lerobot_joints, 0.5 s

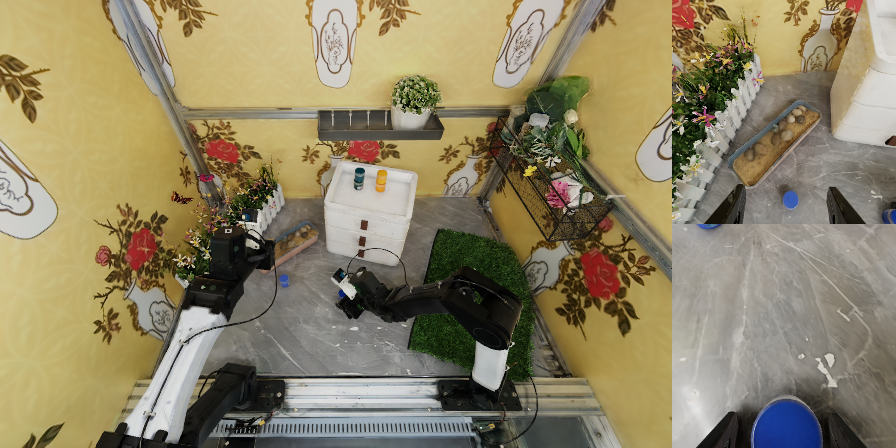R joints 51 109 49 13 0 1, 279 41 14, 42 53 -74, 78 -63 -1, 61. L joints -9 53 52 -29 0 0, 316 259 280, 87 -13 -48, -14 -99 0, 52. Camera -129 59 875, 65 1 -76, 0 -100 -1
{"right_j1.pos": 51.3, "right_j2.pos": 109.0, "right_j3.pos": 48.6, "right_j4.pos": 13.1, "right_j5.pos": -0.1, "right_j6.pos": 1.1, "right_grip.pos": 66, "left_j1.pos": -9.0, "left_j2.pos": 53.0, "left_j3.pos": 52.4, "left_j4.pos": -28.5, "left_j5.pos": 0.1, "left_j6.pos": -0.1, "left_grip.pos": 55}

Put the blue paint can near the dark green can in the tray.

{"right_j1.pos": 51.3, "right_j2.pos": 109.1, "right_j3.pos": 49.6, "right_j4.pos": 13.1, "right_j5.pos": -0.1, "right_j6.pos": 1.1, "right_grip.pos": 62, "left_j1.pos": -9.0, "left_j2.pos": 53.0, "left_j3.pos": 52.4, "left_j4.pos": -28.5, "left_j5.pos": 0.1, "left_j6.pos": -0.1, "left_grip.pos": 56}
